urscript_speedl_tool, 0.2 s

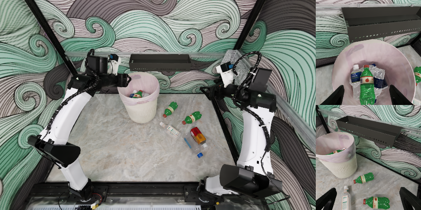R 246 383 450, -53 35 77, 82 0 57, 94. L -185 413 543, 35 51 79, 93 -12 -34, 72. Camera 801, 0 76 65, 100 0 0

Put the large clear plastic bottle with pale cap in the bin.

speedl(in_tool([0.000, 0.000, 0.000, 0.00, 0.00, 0.00]), a=5) # right
rq_move(0) # right
speedl(in_tool([-0.056, -0.090, -0.089, 0.19, -0.05, -0.11]), a=5) # left
rq_move(28) # left
